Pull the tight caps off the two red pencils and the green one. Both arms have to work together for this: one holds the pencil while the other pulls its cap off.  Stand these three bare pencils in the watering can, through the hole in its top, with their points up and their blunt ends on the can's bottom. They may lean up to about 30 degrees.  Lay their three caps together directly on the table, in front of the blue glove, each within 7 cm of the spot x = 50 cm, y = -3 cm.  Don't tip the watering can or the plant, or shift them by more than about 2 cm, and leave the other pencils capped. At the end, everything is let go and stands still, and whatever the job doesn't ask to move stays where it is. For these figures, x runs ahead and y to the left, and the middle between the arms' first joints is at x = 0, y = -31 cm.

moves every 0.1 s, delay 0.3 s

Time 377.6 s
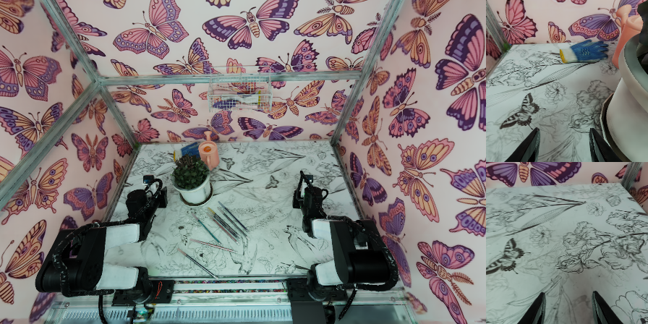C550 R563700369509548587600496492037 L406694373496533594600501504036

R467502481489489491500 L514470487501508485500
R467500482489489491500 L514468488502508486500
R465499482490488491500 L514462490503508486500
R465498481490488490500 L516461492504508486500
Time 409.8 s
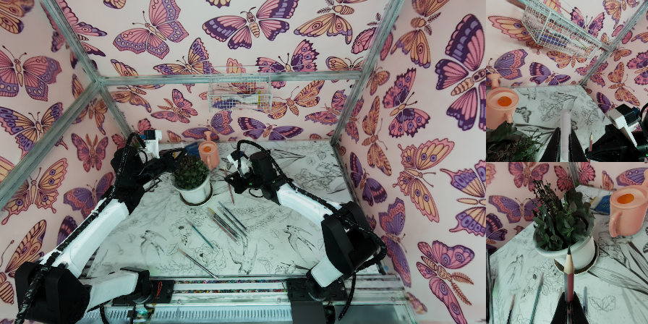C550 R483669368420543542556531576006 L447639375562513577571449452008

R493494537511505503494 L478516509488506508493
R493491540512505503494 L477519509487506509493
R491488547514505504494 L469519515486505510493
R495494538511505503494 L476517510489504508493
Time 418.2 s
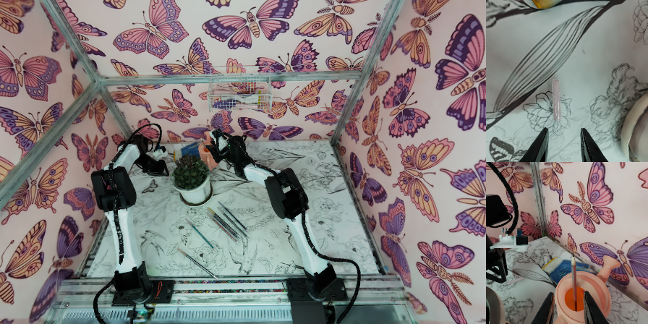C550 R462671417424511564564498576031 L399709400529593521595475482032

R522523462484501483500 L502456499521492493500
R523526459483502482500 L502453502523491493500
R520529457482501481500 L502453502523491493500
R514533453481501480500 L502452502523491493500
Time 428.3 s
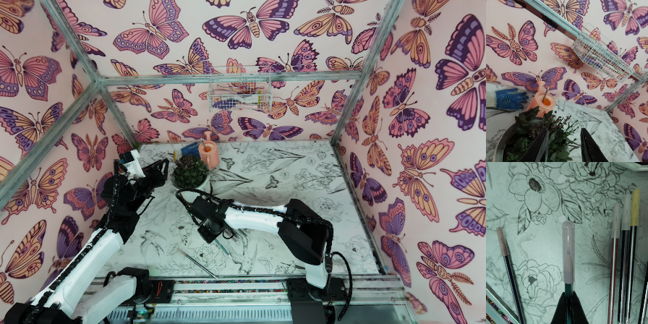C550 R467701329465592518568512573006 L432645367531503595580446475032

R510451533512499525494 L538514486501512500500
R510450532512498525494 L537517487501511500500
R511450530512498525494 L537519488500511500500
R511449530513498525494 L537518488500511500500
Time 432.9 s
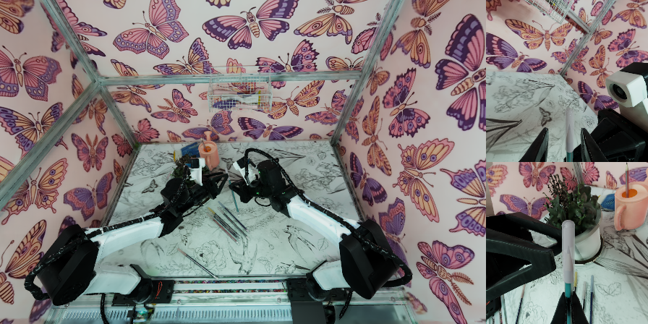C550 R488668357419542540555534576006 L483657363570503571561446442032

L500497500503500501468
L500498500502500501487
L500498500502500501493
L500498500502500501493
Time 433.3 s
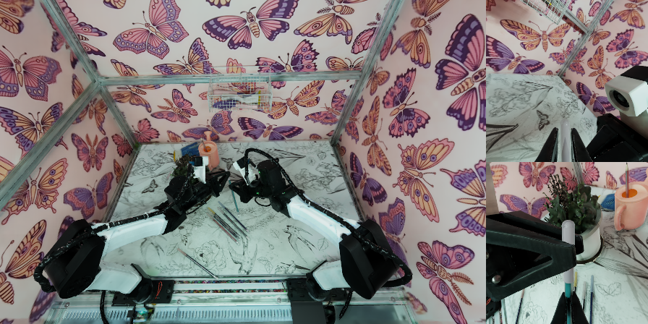C550 R488668357419542540555534576006 L484657364571502571560446441008

L500498500502500501493
R502513494495499498494 L496483503506498498493
R503524489490499495494 L493471505510496495493
R504528488489498494494 L492466506510495493493
R506534484486498493494 L490457507512495491493
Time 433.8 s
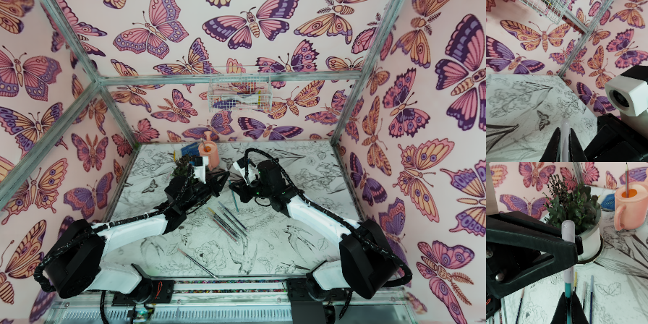C550 R488668357419542540555534576006 L484657364571502571560447441008

R507539482484498492494 L488450508514494490493
R508543479483498491494 L487445509516494489493
R508546478482498490494 L486442509516493488493
R509548477481497489494 L485438509517493488493
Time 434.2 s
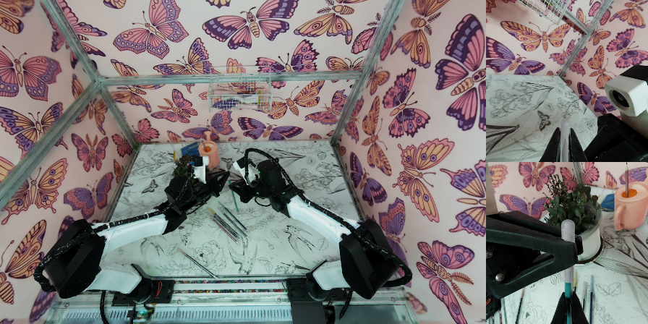C550 R488668357419542541555534576006 L484657364571502571561447441008

R510550475480497489494 L484436509518492487493
R510552474479497488494 L483433509519492487493
R510554472478497488494 L482431509519492486493
R511556471477497488494 L481429509520492485493
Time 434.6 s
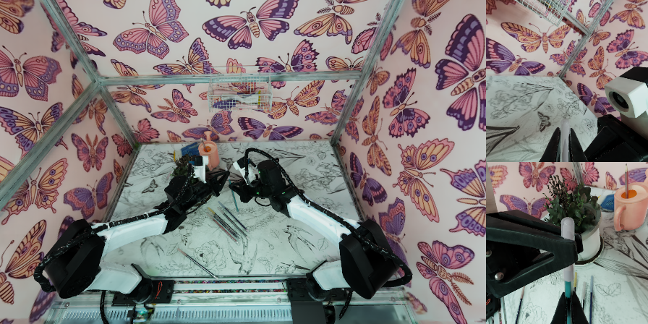C550 R488668357419541541555533576006 L484656364570501571561447441008

R511556471477497488494 L481430509519492485493
R511558470476497487494 L481428509520492485493
R511557470476497487494 L481429508520492485493
R511557470476497487494 L481429508519492485493
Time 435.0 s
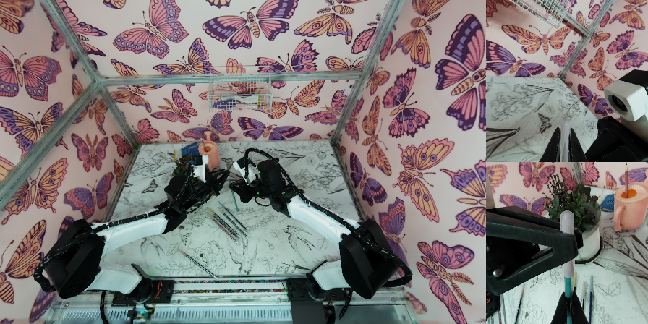C550 R488668357419542541555533576006 L484655365570500572561448441008

R511557471477497488494 L481430508519492485493
R511556471477497488494 L481430508519492485493
R511555472477497488494 L482430507519492485493
R511556472477498488494 L482430507519493484493
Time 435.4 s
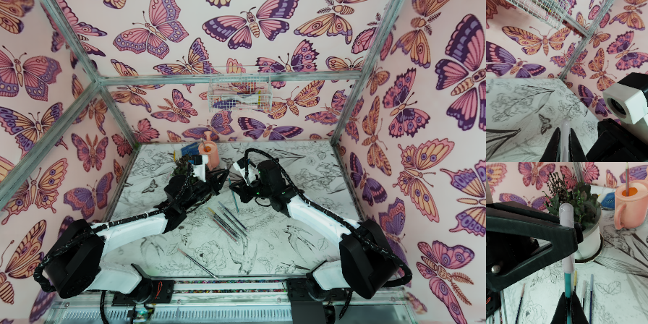C550 R488669357419543540555534576006 L484655365570500572561448440008

R507538479484498492494 L489457498512497490493
R502512488493498498494 L498500496
R498497494 L505526500493502504493
R497494496 L507532501492503506493
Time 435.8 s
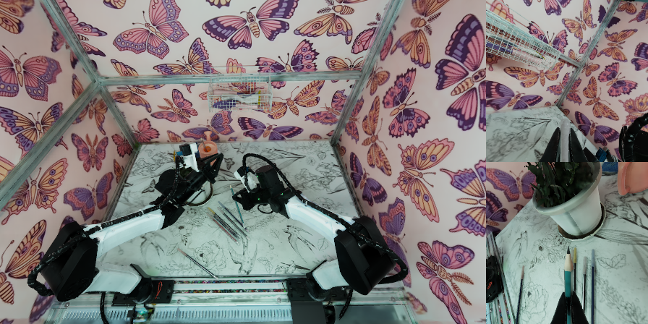C550 R492684350425559529559542569006 L478630368561471574558452434008

R497494497 L507532501492503506493
R497494498 L506531501492502505493
R497494498 L506525501493502504493
R498495499 L505515500495502503493
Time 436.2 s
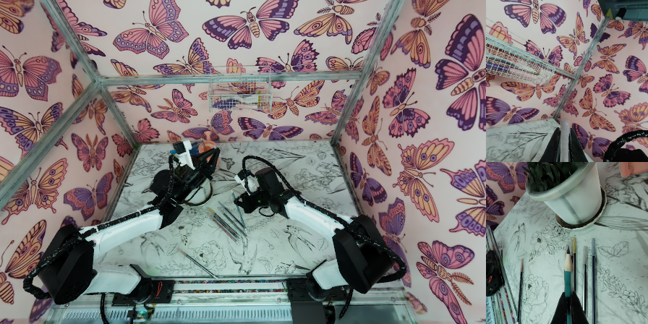C550 R492685349425560527559543569006 L478631367560472575559452435008

R498495500 L503506500
R499495500
R499496501 L501498499
R499496501 L501497499
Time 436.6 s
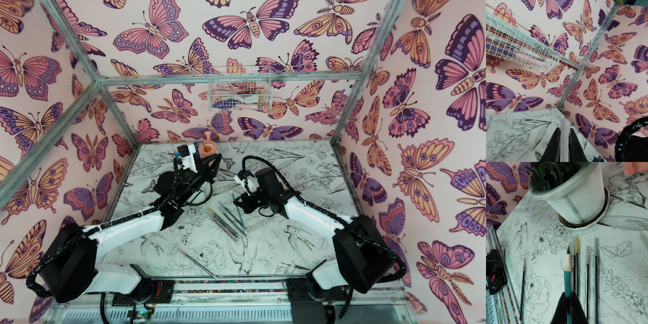C550 R491685349424560526558544569006 L479637368562479576560451437008

R500498501 L500497499
L499497500
L499497500
L499497500
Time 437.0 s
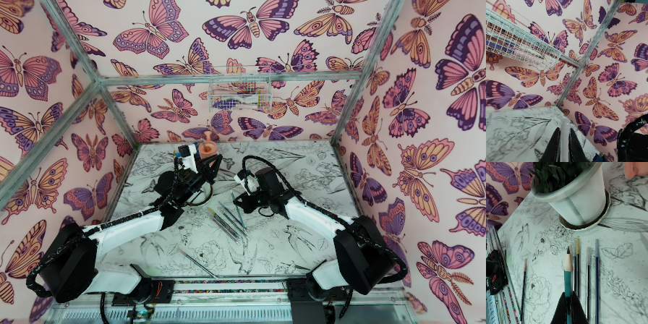C550 R491684349424559526558544569006 L479637368562479575560450437008

L500497500
L500497500
L500497500
L499497500
L500497500
L500497500
L500497500
L500497500
L500497500
L485497499498500502493
L470497499494500505493
L459497498491501507493
R497492513505502501494 L456501500489501509493
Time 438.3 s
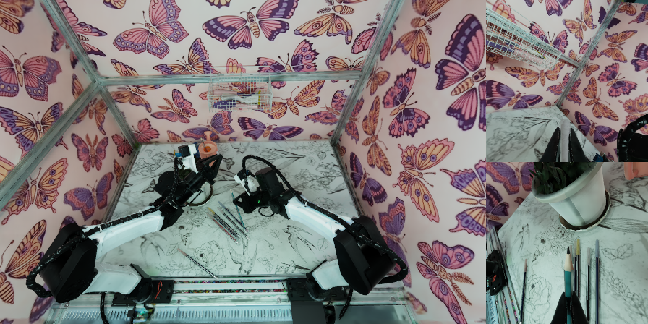C550 R491683349424559527557543569006 L479638368563480575559450437008

R494484526510503503494 L462511503486503511493
R491477538515504505494 L465519507483505512493
R489473548518505506494 L466522509482505513493
R489471552520505506494 L466522510483506513493
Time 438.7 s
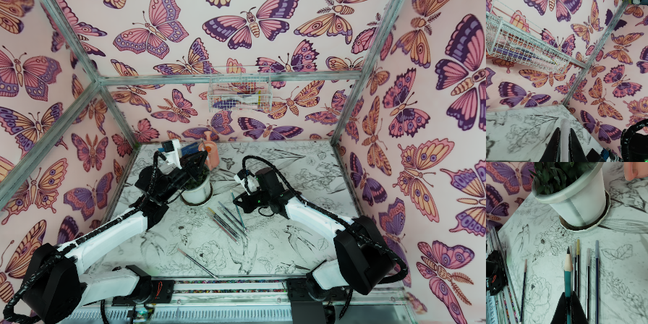C550 R491683350423557528557543570006 L463633369561487578564450442008

R491471554520506506494 L468521510484506513493
R494477542516505504494 L480519506487506510493
R493476541517505504494 L481524508486506510493
R493475543517505504494 L478526509485506511493
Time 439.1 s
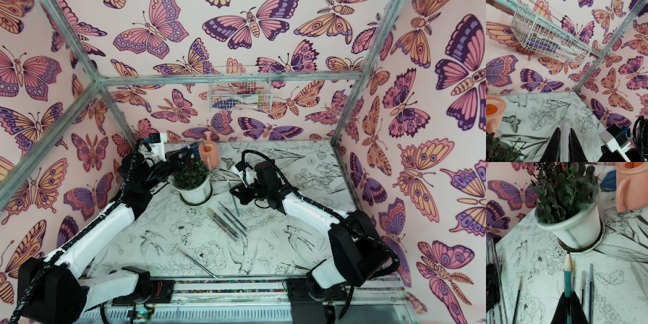C550 R487676361420547537556536574006 L449636375562504579569449449008

R492473550519506505494 L468524515485505512493
R495478542516505504494 L475518510488504509493
R495477542516505504494 L477521507488505509493
R494475543517506504494 L476524507486506510493
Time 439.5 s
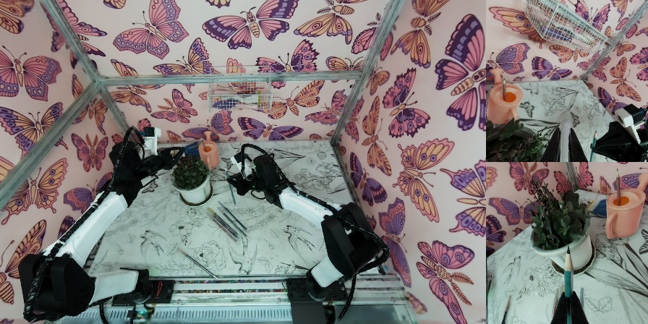C550 R484670370419538545557529577006 L440640380562519576573449454008

R493471550519506505494 L468524512485505511493
R496478540516506504494 L475520508488504509493
R497478541516506504494 L479526503487505509493
R496476543517506505494 L480531502486505509493
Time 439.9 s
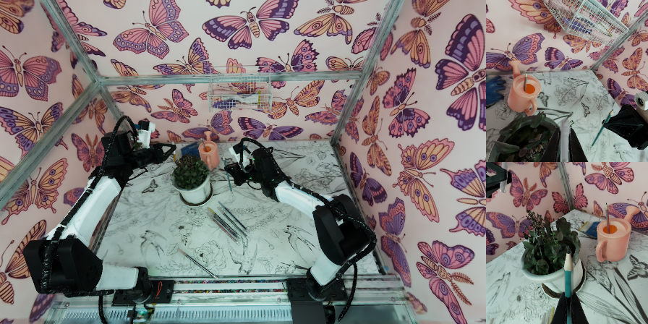C550 R482664380419527551557522579006 L431643386561532573576451458008

R493471550519507506494 L474533508485505510493
R493471552520507506494 L471540509483503510493
R493473551519507505494 L474544506483503511493
R494473550519508505494 L476547504482503511493
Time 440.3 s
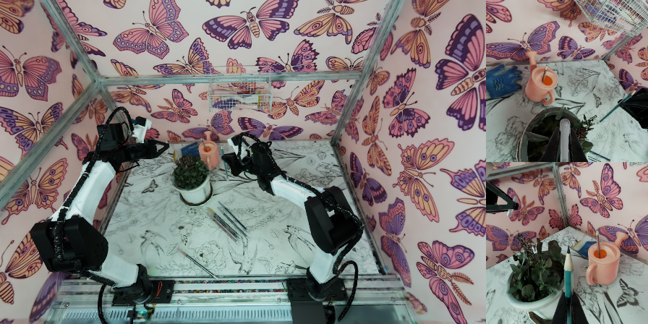C550 R479658390419516556558514580006 L423648391558545568580454462008

R492479546516507505494 L476548504483503512493
R490485543513507504494 L475549505483502512493
R487490541511506503494 L476550503483502512493
R492496531507506502494 L483537498486502509493
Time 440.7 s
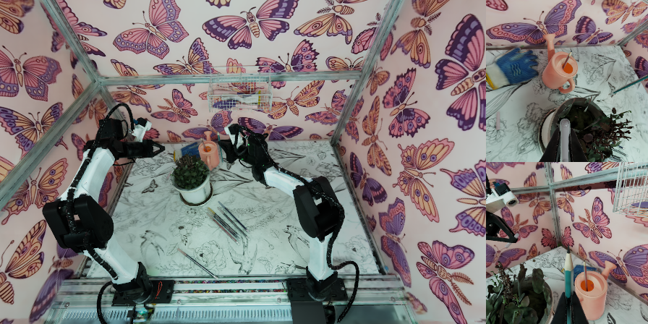C550 R475651403420501560560504580006 L415659396555559559583456466008

R490501528505505501494 L485538498486502509493
R486505527503505500494 L486541498486502509493
R479506531502504500494 L484548502484501510493
R475511530500504499494 L486555501482501511493
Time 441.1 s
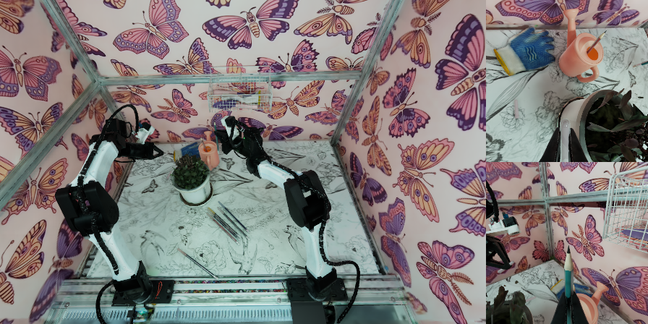C550 R472648411422494562562500579006 L409670399549571551587461470008

R473518527498504498494 L489557499481501511493
R473521527497504497494 L492555497481502512493
R481521522497504497494 L496540495485502509493
R484524520497504497494 L498540495486502509493
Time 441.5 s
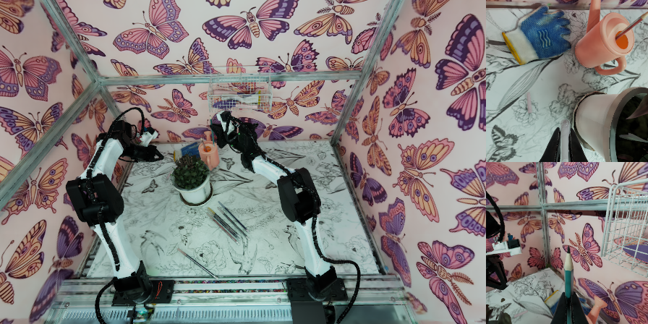C550 R465645419422489562563498578006 L404684403542581542591466475008

R486527520497504497494 L498543494485502509493
R484526521498504498494 L497548496485502509493
R485533518497503497494 L500555496484502508493
R488539514496503496494 L502557494485502507493
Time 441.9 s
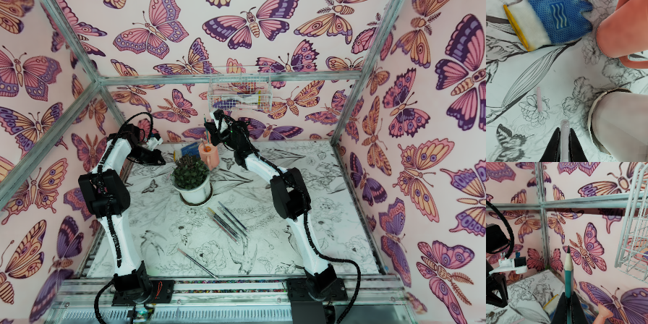C550 R459647423423490562563498578006 L403694405535588533593471478008

R492536511497503496494 L502544493488501506493
R494542510496503495494 L505541494491501504493
R494548510496503495494 L508540496494500503493
R493556509495503493494 L507533496495500502493
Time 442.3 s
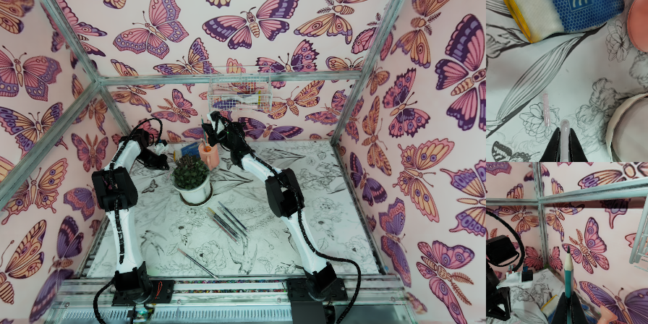C550 R456653426422492562563499578006 L403710406529593523595475479008

R492562508494503492494 L505529492494500501493
R492561507494503492494 L502521490493499500493
R494549505495503493494 L500516489493499500493
R496545505496503494494 L500516488493499500493
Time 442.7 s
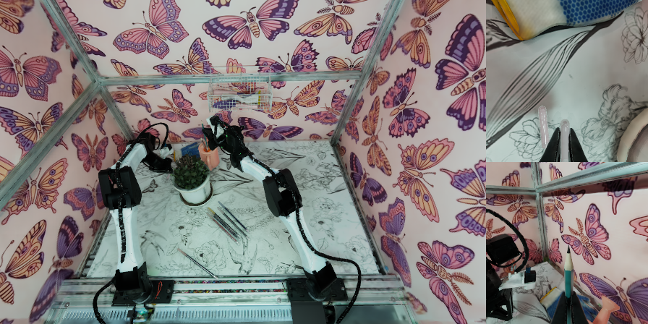C550 R455662427422496563563499578006 L405716408527593523595478478008

R497542505496503494494 L501516488493499500493
R498543505496503494494 L501514488493499500493
R498544505495503494494 L501511490494500500493
R498543505495503494494 L501506493496500500493
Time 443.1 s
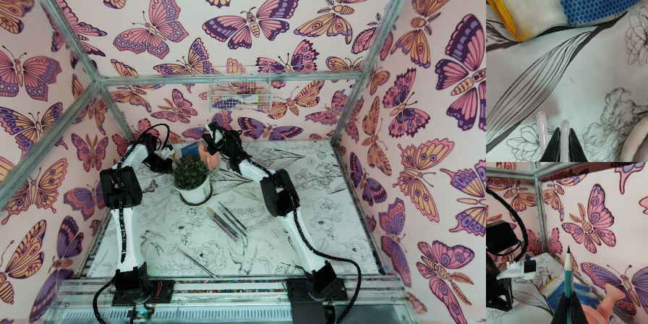C550 R454669427422500563563498578006 L405717408527594522595478479008

R497541505496503495494 L501502495
R497540504496503495494 L501499497
R497540504496503495494 L501499497
R498538503496503495494 L501500497
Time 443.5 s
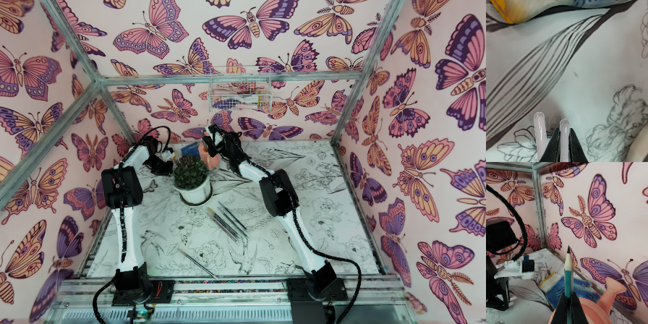C550 R454673427422503563563498578006 L405720407527594519595477480008

R498534503497503496494 L501499497
R499532504497503496494 L501500497
R499529504497503496494 L501499497
R499528504497502496494 L500499497
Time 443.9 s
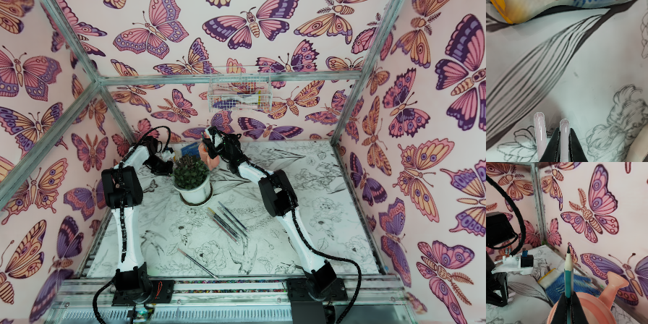C550 R453676427423505563563498578006 L405720407527594519595477480008

R499527504498502497494 L501499497
R498527504497502497494 L501500497
R499524503498502497494
R499513502
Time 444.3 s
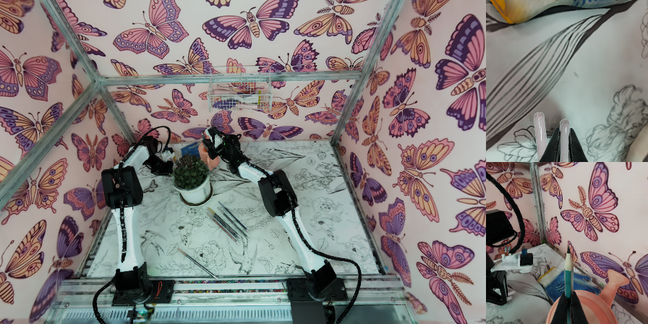C550 R453677427423505563563498577006 L405720406527594519595477480008

hold
R500493501
R500493500
R500493500
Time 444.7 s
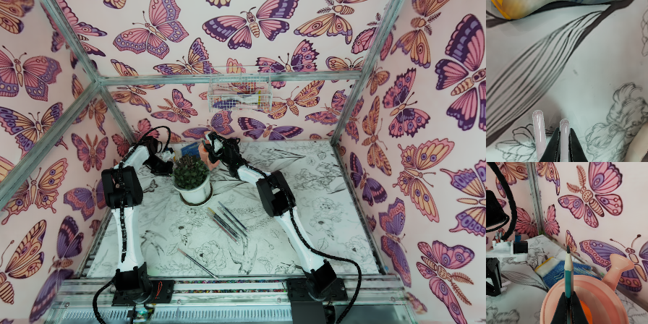C550 R453685428424510564564498576006 L405720406527595518595477480008

R500493500
R500493500
R500493500
R500493500
R500493500
R500493500
R500494500
R500494500
R500495500
R500495500
R500496500
R500496500
R500497500
R500497500
R500497500
R500497500500500500514 L500500500501500500514
R500498500500500500514 L500500500501500500509
R500498500500500500512 L499500500501500500507
L495501501
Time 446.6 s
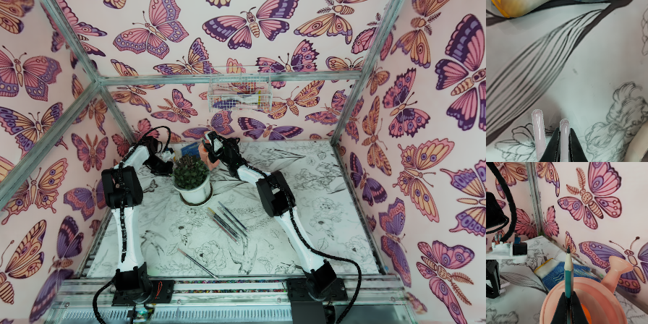C550 R453684428424509565565498576008 L405720406527595518595477480010

L496501501
L495501501
L496501501
R510493491 L494487499
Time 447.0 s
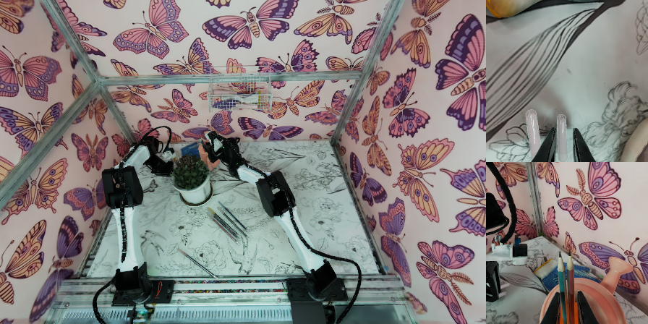C550 R453684428424509565565498576019 L406719405527595518595476480017

R520486482499500499500 L493474496502499499500
R528480475498500498500 L492462493503499499500
R531474473499501497507 L494449490507498497515
R529477472498501496507 L493437490513498495515
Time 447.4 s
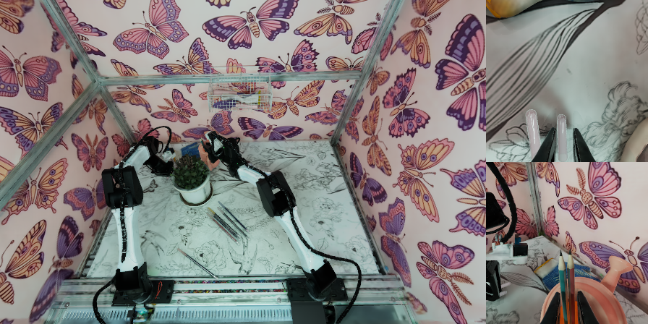C550 R455684425424512564564499576019 L406719405527595517595476480017

R528488475496501494500 L493435492515497494509
R526501474492501491500 L494436495519497492500
R525513472488501487500 L497441495522497491500
R525520471486501485500 L500446493521497490500
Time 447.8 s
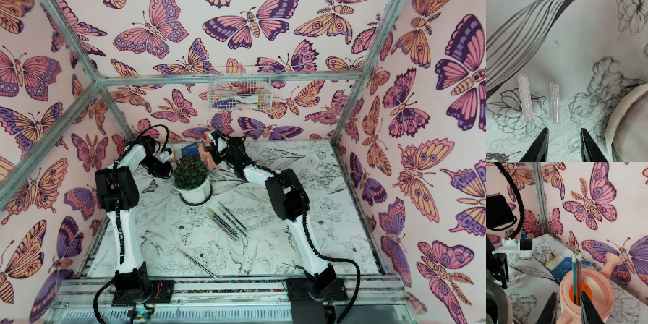C550 R462671415424513564564498576025 L406709397529594517595474482032

R525521469485502484500 L500443494523497490500
R525521467484502483500 L500439498525496490500
R525523468484503482500 L500440497525496490500
R524524465483502481500 L501439496525496489500
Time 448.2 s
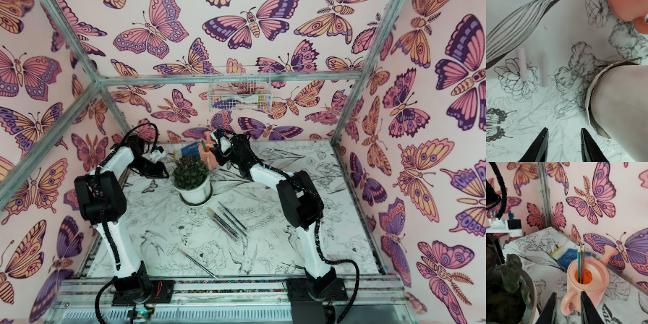C550 R468667406426525562564498577025 L406698389535589527593469482032

R522528460482502481500 L502439495525496489500
R520531458482501481500 L503443495524497490500
R518532454482501481500 L507443494524497490500
R519533453481501481500 L511443493525497489500
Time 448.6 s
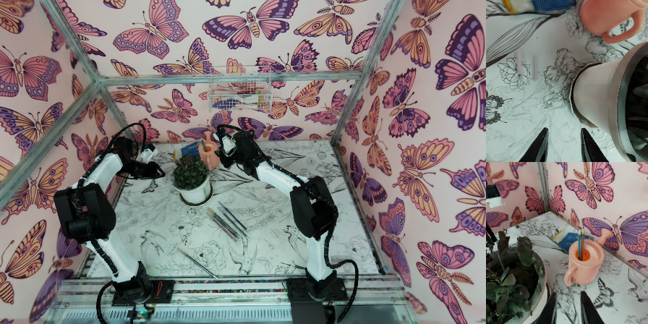C550 R474664397432541561566497575025 L407686383541581542591463482032

R519533453482502481500 L513445492524497490500
R518533451482502481500 L516445493524497490500
R518533450482502481500 L518445494524497490500
R518534448482503481500 L522446493524497490500
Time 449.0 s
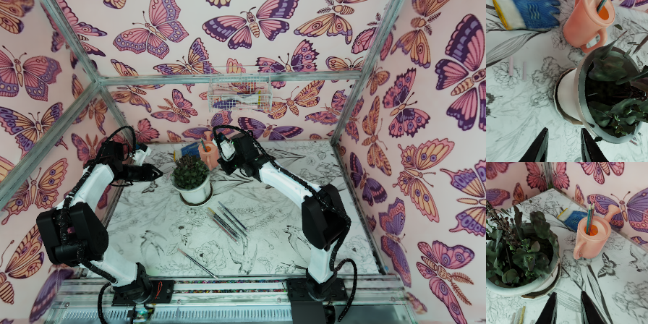C550 R477664384439557555565498576025 L411676376546571554589458480032

R516531462485503485500 L516455499520499492500
R516529462485504485500 L518454499520499492500
R517529460485504485500 L519453498521498492500
R517528453484504483500 L525452492522498491500
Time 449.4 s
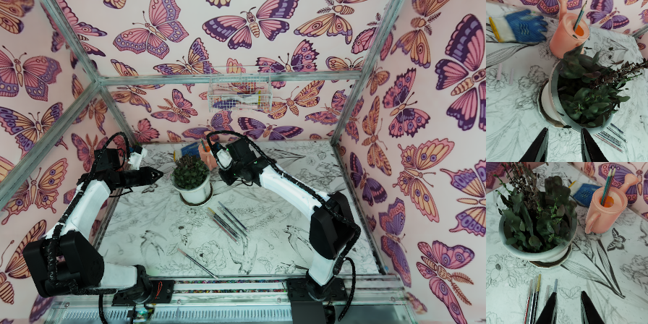C550 R479666370447571547564497577025 L417667370548559565586454479032

R514522463487503487500 L518453496521498494500
R515522463487504486500 L517452500522497493500
R516524462486505485500 L519454501522495492500
R514523459486504484500 L524457498522495492500
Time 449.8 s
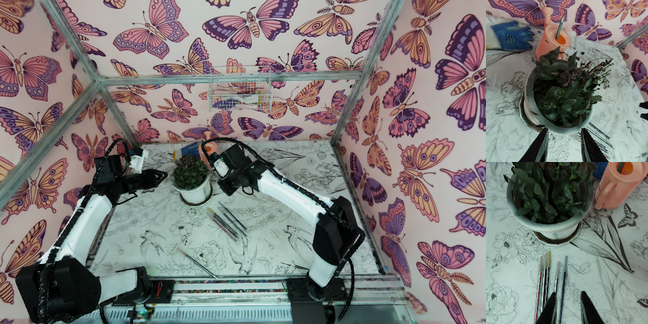C550 R481669358456581539564498577025 L424661366551549571583449475032

R510529459485504484500 L528451500526494491500
R508535463485505483500 L528447504528492489500
R507537471487505484500 L523450506526492489500
R503547478487505483500 L520449507526491488500
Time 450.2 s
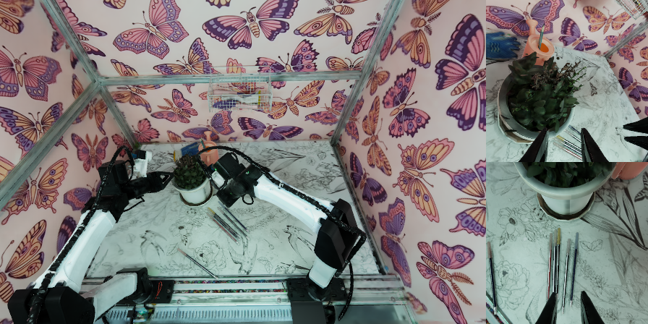C550 R483673347466589530564498577025 L433657362553538576580447471032

R500556483486505482500 L519446508527490488500
R498560485486504482500 L521446506528490487500
R496561487487504483500 L512449505525491489500
R496559488488503485500 L499452506521492491500
